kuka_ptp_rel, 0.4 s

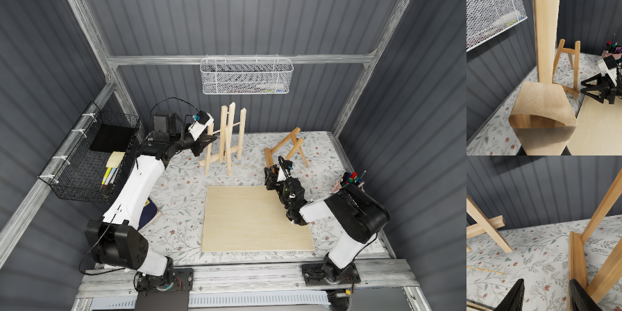R joints 30 98 27 64 15 17, 391 -125 136, 96 25 -15, 21 -94 -28, 45. L joints -10 86 86 -29 42 29, 395 118 350, 51 -78 -36, -86 -49 -15, 11. Camera -130 55 876, 64 -1 -77, -3 -100 -1

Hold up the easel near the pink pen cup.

R: PTP_REL {A1 -5.21, A2 6.21, A3 -1.89, A4 6.50, A5 1.72, A6 4.97}
R: GRIP(45.5)
L: PTP_REL {A1 0.01, A2 -0.05, A3 0.02, A4 -0.15, A5 0.12, A6 0.05}
L: GRIP(0.5)
